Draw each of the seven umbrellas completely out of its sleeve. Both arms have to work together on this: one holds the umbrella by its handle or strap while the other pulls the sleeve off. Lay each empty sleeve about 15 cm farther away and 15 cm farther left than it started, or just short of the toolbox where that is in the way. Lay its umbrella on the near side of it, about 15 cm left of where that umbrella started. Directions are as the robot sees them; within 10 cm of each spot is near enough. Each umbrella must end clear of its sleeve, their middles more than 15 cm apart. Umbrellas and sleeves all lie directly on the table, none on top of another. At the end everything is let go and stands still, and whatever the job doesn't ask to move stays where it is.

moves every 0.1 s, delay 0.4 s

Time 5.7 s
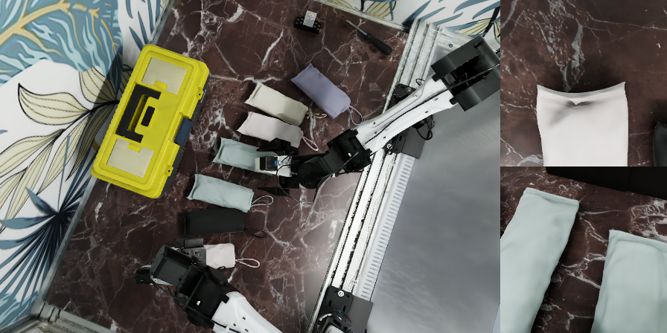C583 R507706272416555498498500600094 L461706213462592498493499600094

R496497489 L502514496497497498500
R496497493 L503511496497497499500
R497496496 L503508495497497499500
R497497498 L503506496497498499500
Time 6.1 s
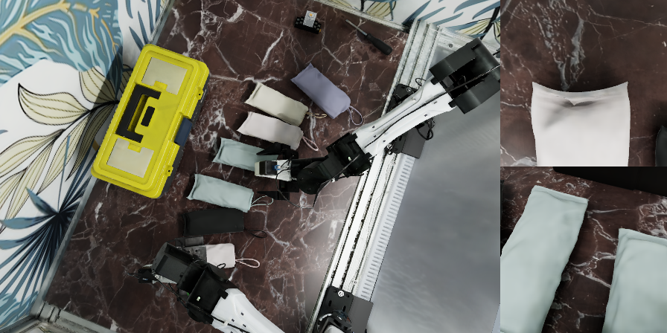C583 R508706269417555497497500600094 L461709214462593498491499600094

R497497498 L502504496497498499500
R497496498 L502504496496499499500
R497497497 L502504496496499499500
R497497498 L503504496497499499500
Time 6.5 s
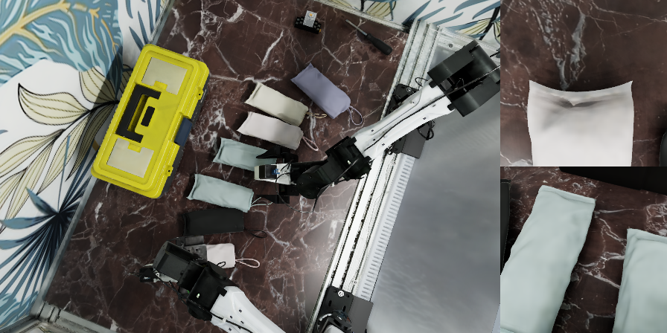C583 R508706268417555498497500600094 L461711214463593497490499599094

R498499499 L503502496
L502501497
L502501497
L502501498
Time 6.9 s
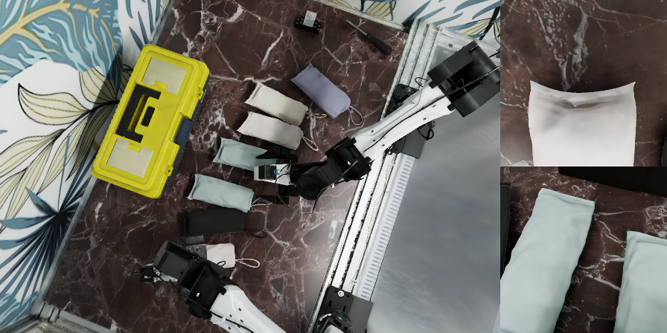C583 R507705267416554498498501600094 L461712213463593496489500599094

hold
hold
hold
R500499497500499499500 L491503501
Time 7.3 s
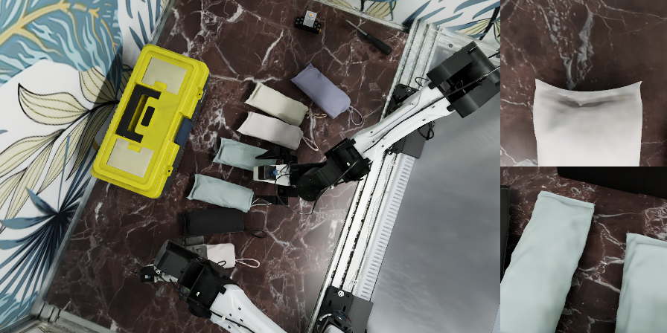C583 R507705267416554499499501600094 L462712213463593494489502599094

R499498494500500498500 L482506503
R498497489500500497500 L472514504
R499498486500500496500 L465517506
R500499484500501494500 L468521503502501503500
R500499484501502493500 L474524503503501504500
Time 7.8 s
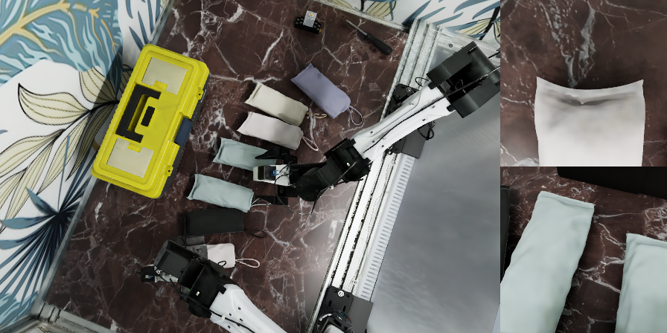C583 R506705267416555499499501600094 L461714213465593493489503599094

R500499483501502493500 L482518503503502504500
R501500483502502492500 L487514502503502504500
R502502483502503491500 L491508501503502503500
R502502483502503491500 L491503500503501503500
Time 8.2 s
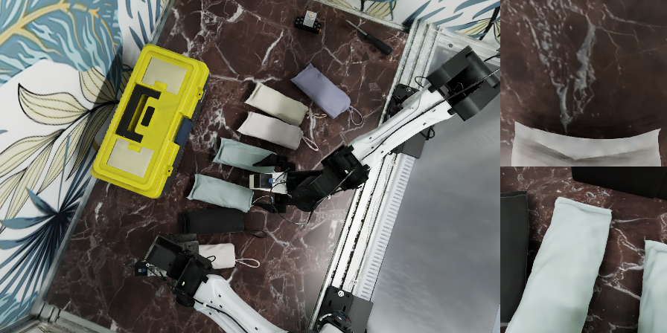C583 R505702260418557498499502600094 L455723213467594491488505599094

R503501483502503491500 L492501500503501502500
R504502483502503491500 L493500501
R504502482502503491500 L495501501
R504502482502503491500 L495501501
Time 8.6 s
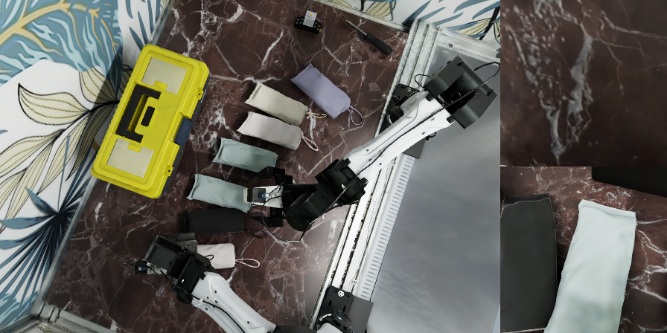C583 R503700252421561498500502600094 L453726213465593492489504599094

R504503482503502491500 L496501501502501501460
R504504482503502492500 L498501501501501500460
R504505482503501493500 L499501501501501500460
R504506482503501493500 L500501501500500500460
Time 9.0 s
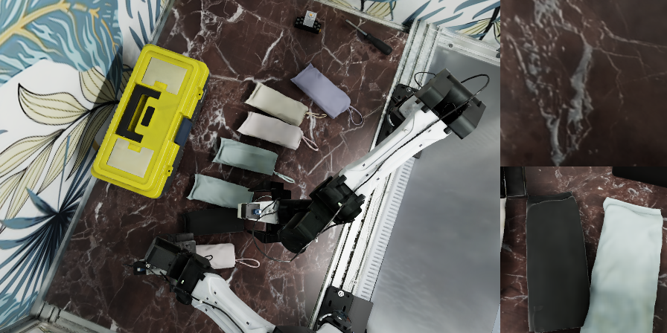C583 R502697244425566499502503600094 L452726213464593493489503599094

R504507482503500494500 L500501501500500500460
R503507481503499496500 L500501501500500500460
R504509480503498497500 L500499501
R503510479503497499500 L500497501
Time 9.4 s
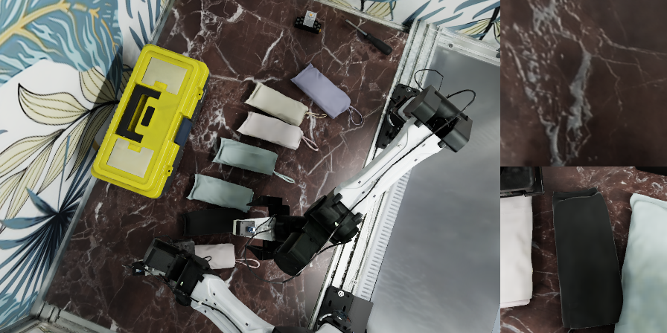C583 R502696235428570499502503600094 L452726213463593494489502599066

R502511477503495502500 L500485494500498500490
R501511479503495503500 L501476489500496500490
R499509482502495504500 L501471486500496500490
R496506482501495506500 L500467482500494501490
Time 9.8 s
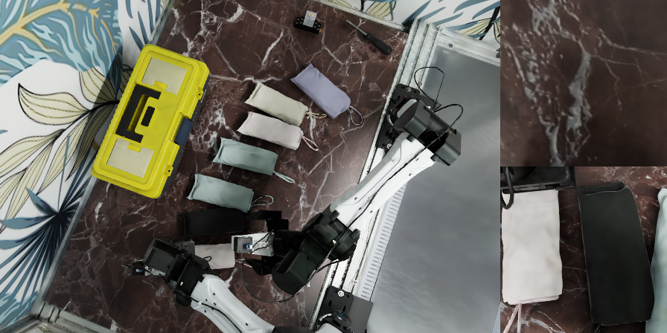C583 R502697227430571498500503600094 L452726213463593494489502599066

R495503484501495507500 L499464481500494502490
R496503485501495507500 L498461485501494503490
R497506487501495505500 L496460488502495505490
R498508492502496504500 L495462493502496506490
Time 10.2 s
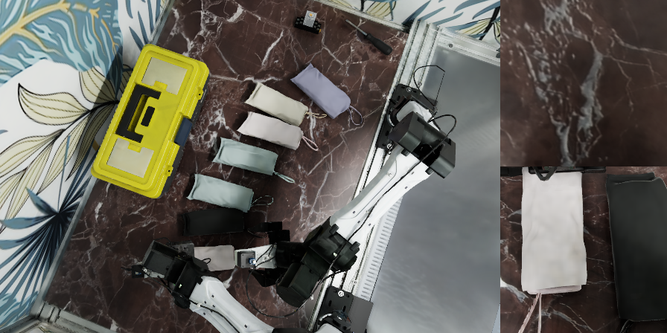C583 R503701222429570496496501600094 L452726210465594493488503599066

R499510494502496503500 L494464494502496506490
R500511495503497502500 L495467494502496505490
R501512494503496502500 L495468492502495505490
R501513494503496503500 L494466491502495506490
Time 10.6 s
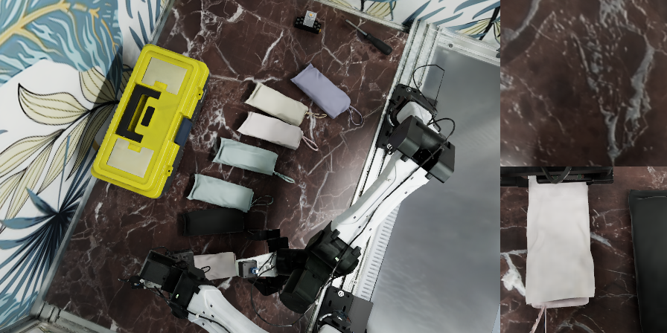C583 R502700216425566491491503600094 L453723205468594490484505599066

R501512494502496503500 L493465492502495506490
R500511496502497502500 L494466495502496506490
R500509498502498501500 L495468497502497506490
R500509500 L495469499502498506490
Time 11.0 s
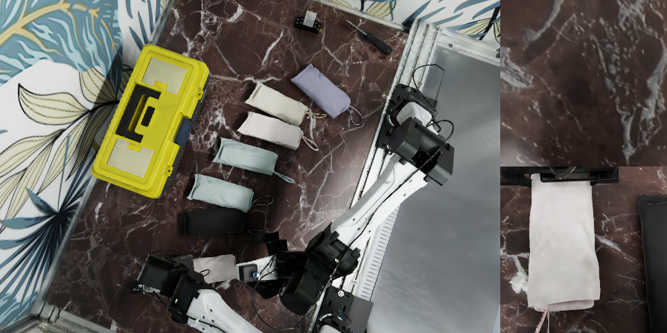C583 R502701215424564490489503599094 L454723203469595489482505598066

R501508501 L495469500502498506490
R501508501 L495469500502498506490
R501509501 L495470500502498506490
R501509501 L494472500502498506490
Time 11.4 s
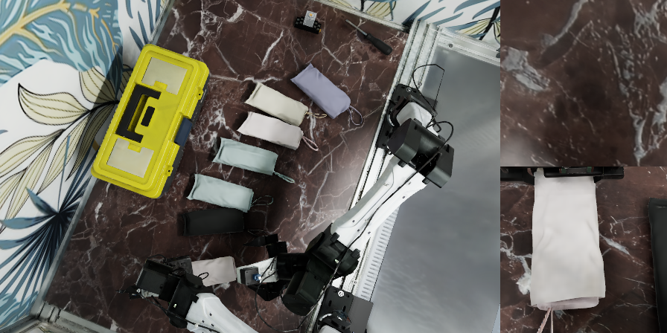C583 R502701213423563488487503599094 L453722201469595489480505598066

R501507501 L495481500501498505490
R501504501 L497493499
L501503498
L501505498
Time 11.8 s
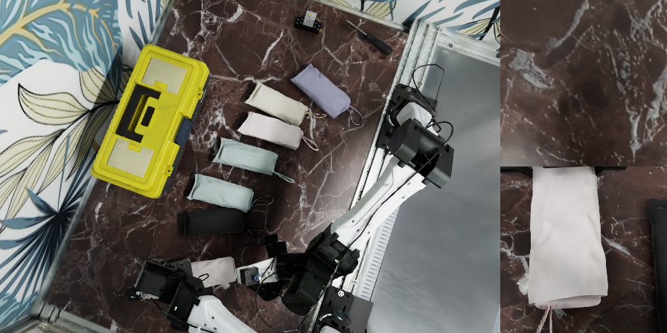C583 R502703213423563488486502599094 L452716202466594490479502598066

R500498500 L500505498
R500498500 L500504499
L500504499
L500504500
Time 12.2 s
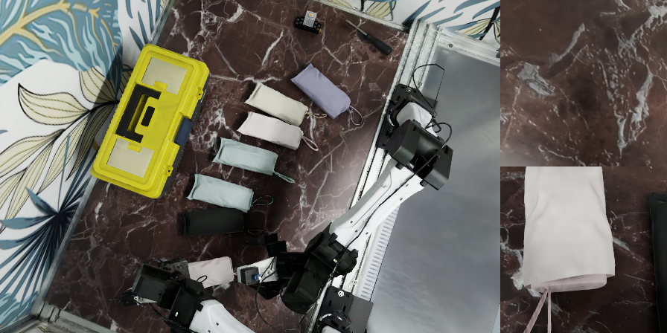C583 R502704213423563489486500599094 L452713202464593491477501597066

L500504500
L500504500
L500504500
L500504500
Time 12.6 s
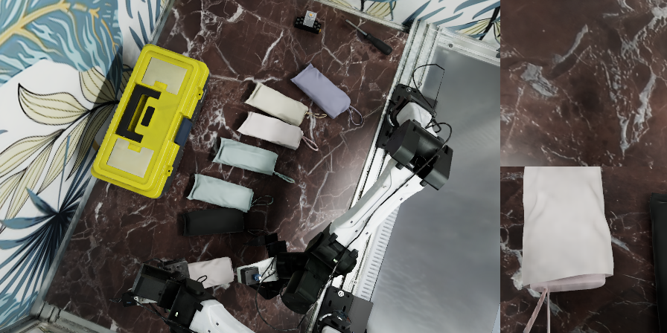C583 R502704213423563488486500599094 L452713201464593490477502597066

R492499496 L501504500
R483499492500501500500 L500504500
R472502487 L500503500
R466507486 L500502500
R472516493
R478521499503501498500
R488523503503500497500
R493521501
R494515502
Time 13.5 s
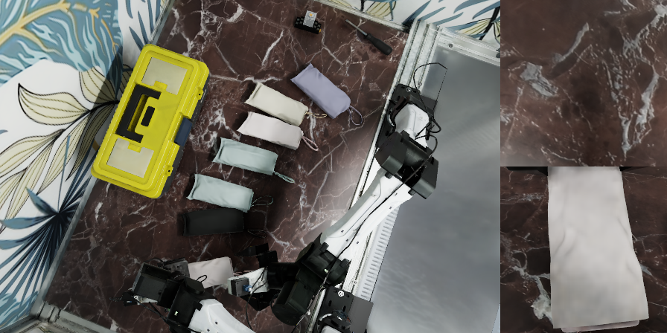C583 R494704206421560488486502599094 L452714201464593490477502597066

R494512502
R495509502
R496510502
R497509502
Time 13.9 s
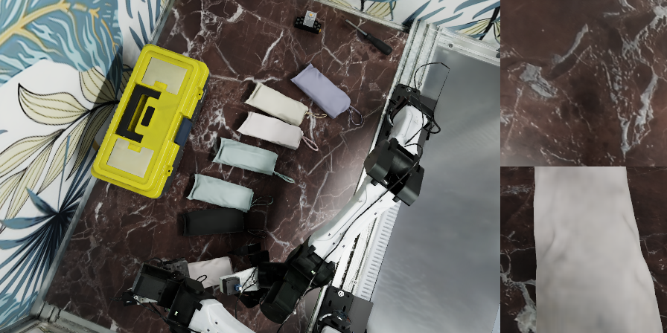C583 R492710207422562490487499599094 L451714201464593490477502597066

R496508502
R496508502
R497508502
R498507502500500499460
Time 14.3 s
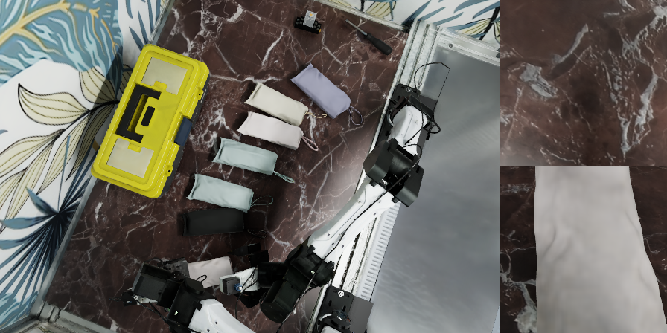C583 R491711207422562490487500599094 L451714201464593490477502597066

R500504500500500499460
R501501499500500500460
R501500498499500500460
R501499498499500500460 L502501503
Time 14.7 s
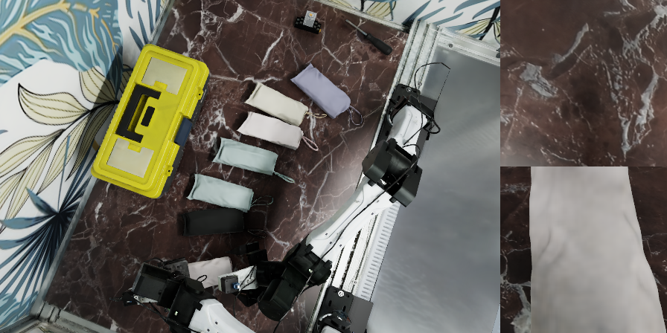C583 R490712208423562490487500599076 L452714201464593490477502597066

R501499498499500500460 L502501503
R501499498499500500460 L502500503
R504499499 L494501501
R508499499 L486501500
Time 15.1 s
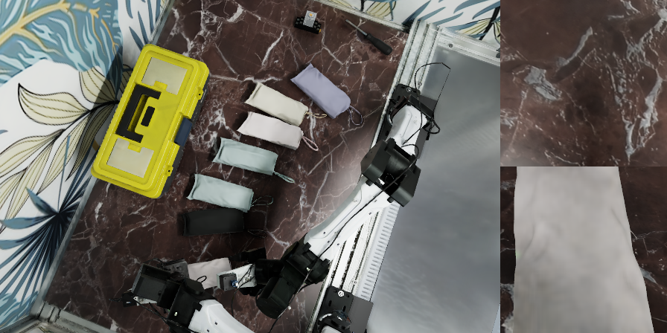C583 R490713208423563490487500599052 L451714201464592489477503597066

R515499501 L472500498
R522495502 L458496495
R523490501 L455490494502501503490
R526484499 L453486492502500505490
R523480497 L461486493501501504490
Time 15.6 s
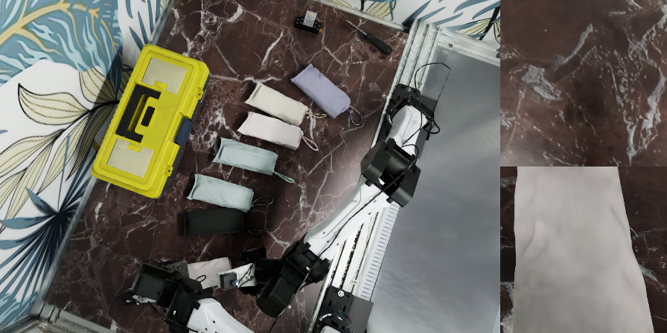C583 R490715209423563490487500599052 L451717201467594488477504597066

R521480499 L464489497501502503490
R519479499 L470492498500502502490
R515478497 L478494499
R513476496498498502490 L482494499
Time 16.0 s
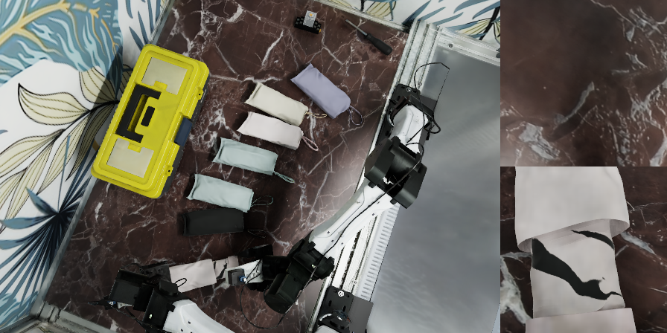C583 R496718210423564491488499599052 L438716198466593489475503597066

R511474495497498502490 L484494498
R507469496496500504490 L486498497
R503463497495501506490 L489503494
R500459498495502507490 L490505494
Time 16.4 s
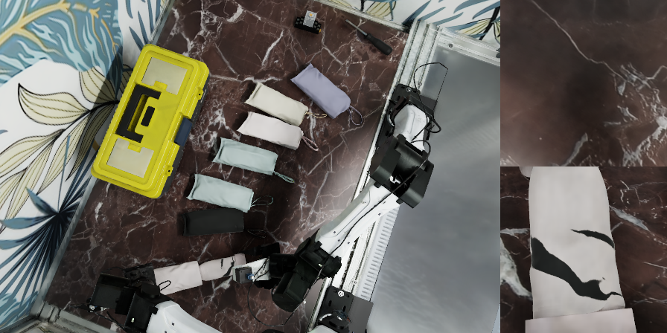C583 R500720211425566492487497599052 L430715198465593489476502597066

R500457498494502507490 L490504495
R499455496493502508490 L489502495
R498455497493502508490 L492501496
R497456496493502508490 L495501496
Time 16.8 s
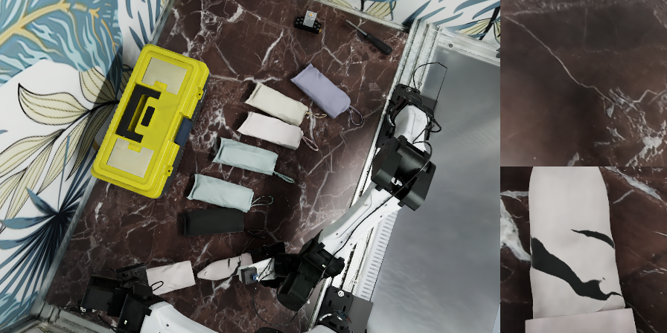C583 R504724212427568492485495599052 L427714197464593490476501597066

R495456495493503508490 L497502496
R495456495493503508490 L497502497
R495456495493503508490 L497502497
R494458495493503508490 L497502497
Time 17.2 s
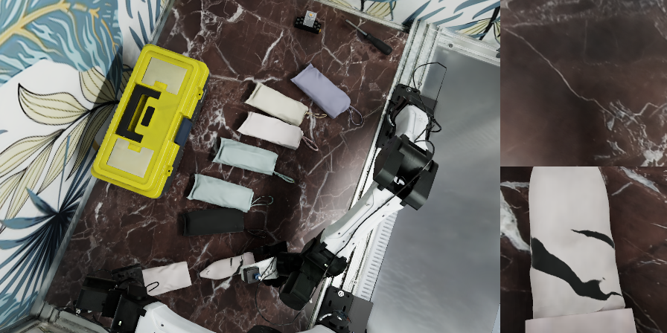C583 R505724212428569492484495599052 L425714197464593490476501597066

R494466498495503507490 L499501498
R494480500497502505490
R495493500
R497501499
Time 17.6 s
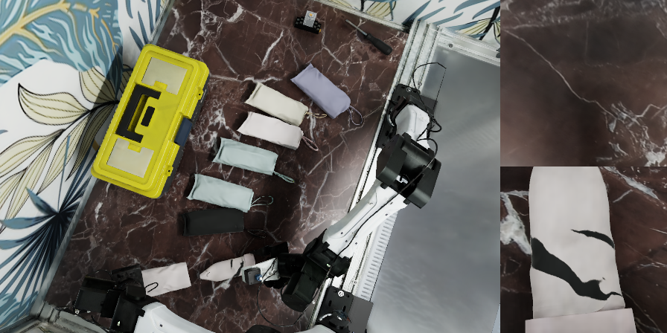C583 R505718211426566490485498599052 L424715197464593490477502597066

R498503499
R499503499
R499503499
R499503499
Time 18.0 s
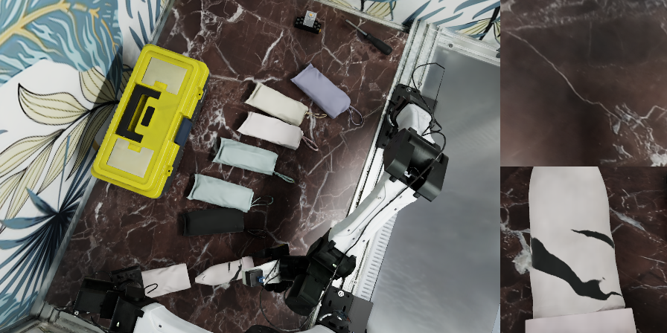C583 R504712211423563490487500599052 L424715196465593490477502597066

R499503499
R499504500
R499504500
R500505501
R500505501
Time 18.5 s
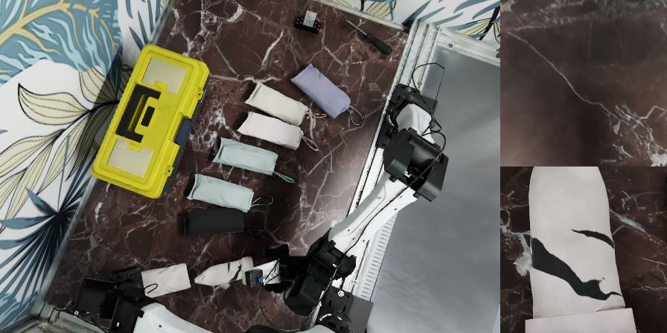C583 R504712210422562489487501599052 L424715196465593490477502597066

R495506494501495499490 L494501497500505500490
R490506487501491499490 L489502494500510500490
R483508477501484499490 L482505490501518500490
R479511471501478498490 L479509486500523500490
R475516467501474498490 L478514487500527500490
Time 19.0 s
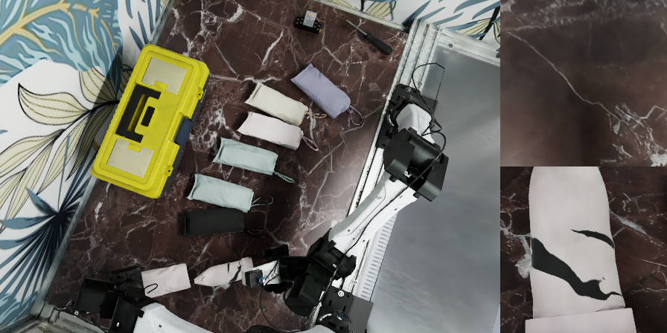C583 R504711210422562489486500599052 L424715196464593490478502597066

R474518463500472498490 L478517489500529501490
R484515470500478498490 L484512497501523501490
R486517469500478498490 L487515500501520502490
R484518468500478498490 L488518501501519502490
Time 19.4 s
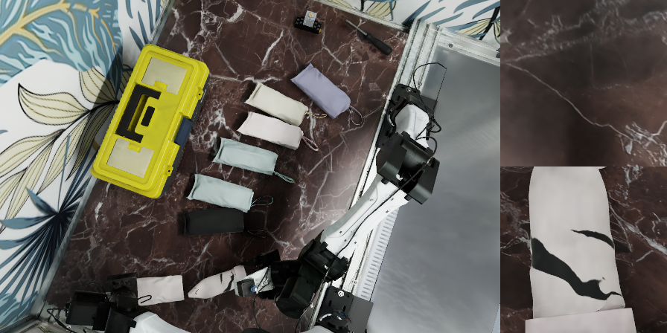C583 R497712204424562478472500596052 L419717191464593496494502600066

R487515471499481499490 L489515501502515502490
R490525473500482497490 L491515501501510502490
R490534476501484496490 L494511501501506502490
R492531480501487497490 L494505502501504503521
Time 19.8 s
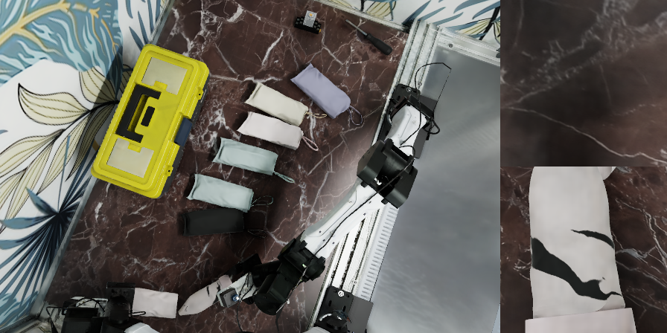C583 R488716196429561465456500590052 L415722189465594503514502599066

R501530488501491496490 L494505502501502503521
R508522496502493495519 L495505501501502502519
R507511496500494496519 L498507501
R505507496499495497518 L500507501
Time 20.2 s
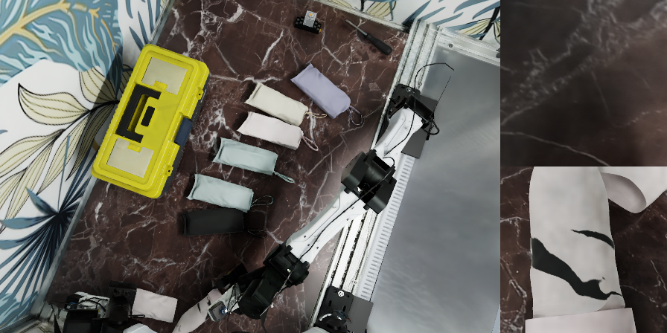C583 R482721188433559456445500584052 L414725188466594506521502598067

R507509497500495496500 L500507501
R508511498501495496500 L500505500
R509512498501495495500 L501505500
R508512499502496496500 L502493499
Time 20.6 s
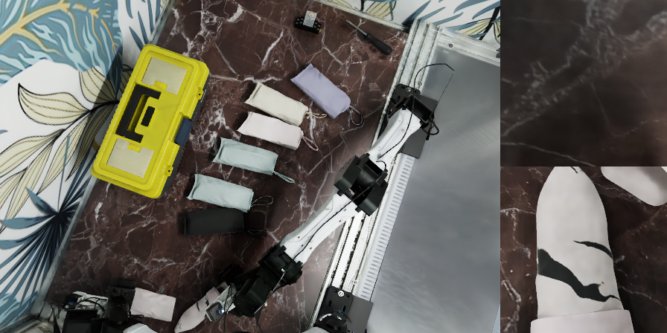C583 R482724188434560455444500583070 L413725189464593506522502598085

R507511500502497496500 L502480499
R506499502502499497500 L509462499500499500500
R505487503503500497500 L515446499
R505469506 L533440507500497501509
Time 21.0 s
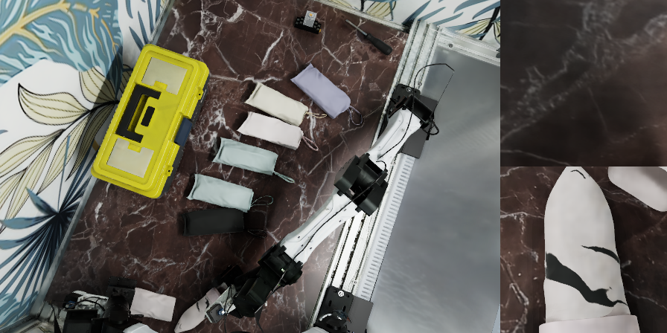C583 R482724187435560453442501581070 L412726189464593507523501597085

R505448507500502500500 L546430516500495502509
R503450506499502501523 L537439516500495504505
R502449507497504503523 L531450522500495505500
R504459510498505502513 L530466523500494503500
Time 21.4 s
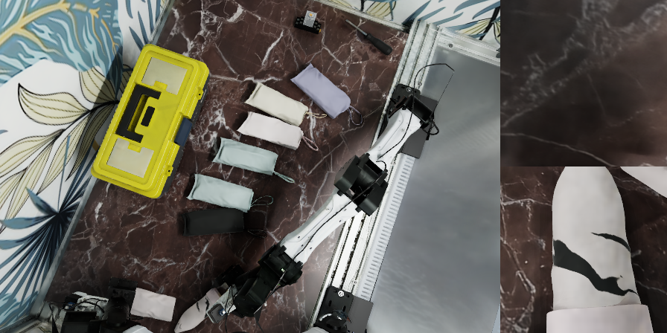C583 R484725187438564454441501580070 L416722188467594507522501597089

R507470514500507500500 L537476522499492500500
R506479512500507500500 L528475516499493502500
R507481514500508500500 L527470518499492504500
R509482516500509500500 L529469519499491505500
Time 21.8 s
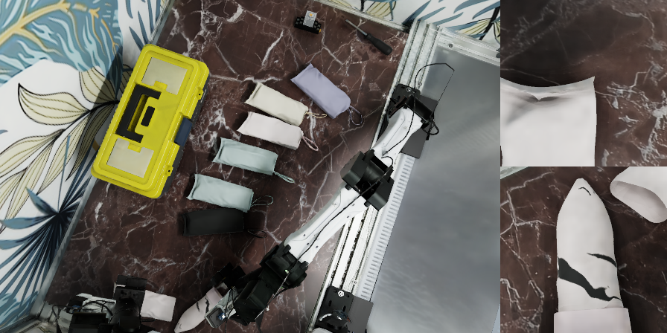C583 R485713189437562453441501581093 L427709194466594507520499598093

R509480518500511500500 L534471523499490505500
R507477513498510502500 L526473519499491505500
R507477513498510502500 L525476521499491505500
R509480515498511502500 L525479521499490505500
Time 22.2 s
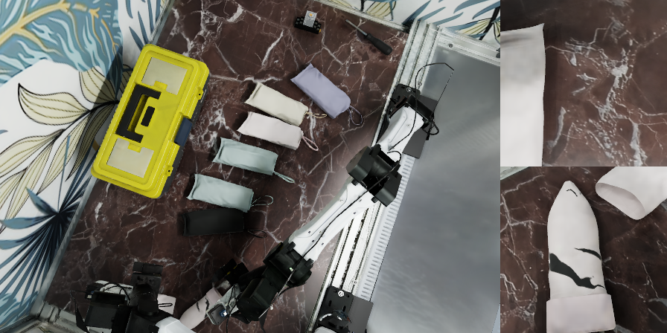C583 R486712193437565458445500583093 L437708201469595505515500599093

R510482517498512502500 L532483523499489504500
R507481514498510503500 L525481518499490505500
R506480513497510504500 L522483522500490506500
R506481514497511504500 L521486523500490506500
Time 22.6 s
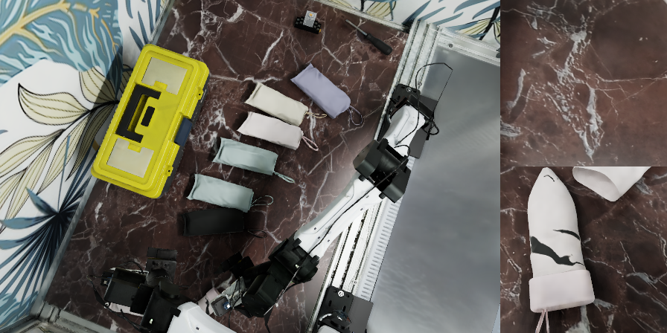C583 R489710198435566463451500587093 L446706209469595503510500599093

R508483517497512503500 L524491526499489505500
R506482513497510504500 L519489520499491505500
R506483512497510504500 L518490522500491505500
R505483512497510504500 L517494519499490505500
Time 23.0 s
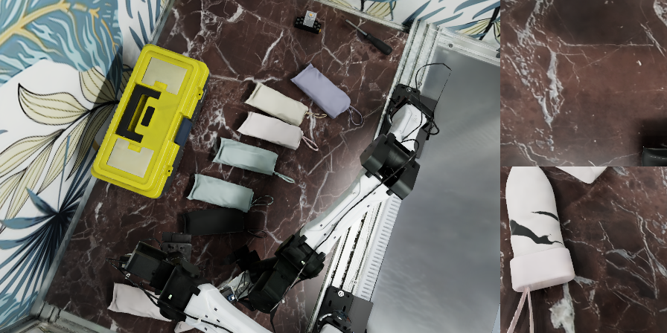C583 R491710203433567469458499591093 L454708218469595500505501600093

R506484512497510504500 L517498518499490505500
R505484510497509504500 L516499518498492505500
R504483507497507504500 L511499512498493504500
R503483506497506504500 L507500508498494504500
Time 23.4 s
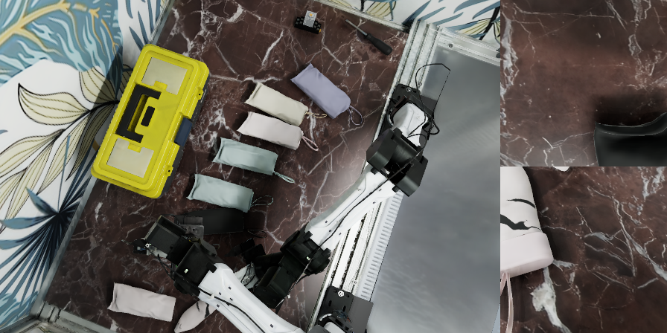C583 R493711207431568474464499593093 L461709227469595499500501600093

R503484506497506504500 L506502505498494503500
R503484505498506504500 L506502505497495503500
R503484504498506504500 L507502504497496503500
R503484504498505504500 L507501505497496503500
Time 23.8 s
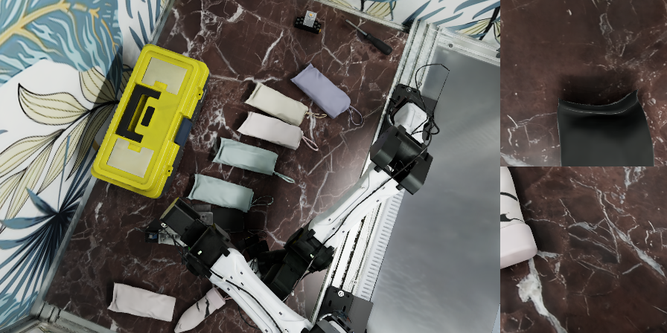C583 R494711210430567477469499595093 L465710234467594499496500600093

R504485504498505504500 L506501503497496503500
R503485505498505504500 L505501503497496503500
R503484504498505504500 L505501503497497503500
R502484503498504504500 L504499501497497502500
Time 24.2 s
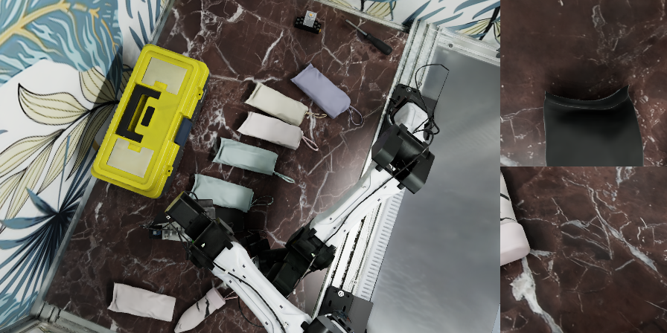C583 R495711211429567479471499596093 L467712236467594498494500600093

R502483502498504504500 L503498499497498502500
R502484501498503504500 L502496497497498502500
R502484501498503503500 L502495497497498503500
R502484501498503503500 L502495497497498503500
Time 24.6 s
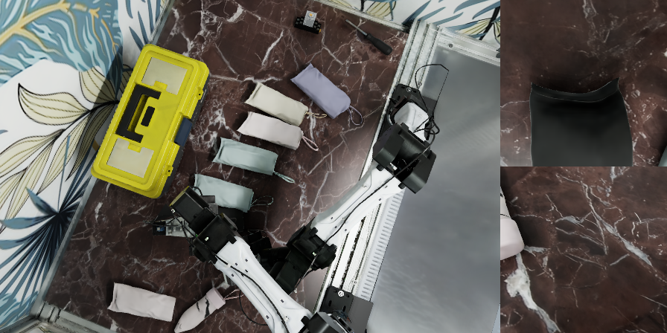C583 R495711212429567480472499596093 L468713238466594498492500600093

R501485500498503503500 L502495496497498503500
R501491501499502502500 L502496497497499502500
R500498502 L501496496497499501500
R500503502 L501497497
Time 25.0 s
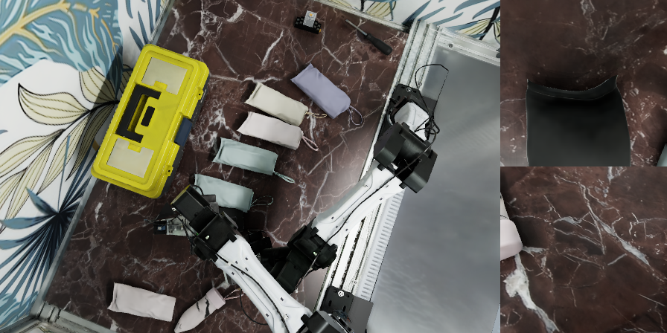C583 R495710212428566480474500596093 L468713238466594497491500600093

R500504501 L501497498
R500504501 L500496500
R500503501 L500496501
R500503500 L499496502
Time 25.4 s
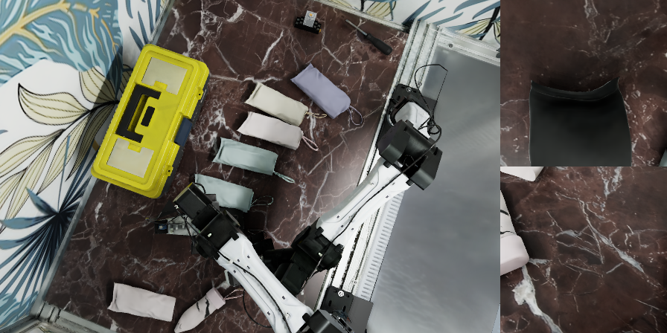C583 R496706212426564481475500597093 L468713238464593494490502599093

R499502500 L499496502
R499502500 L498496502
R499502500 L498497502
L498497502
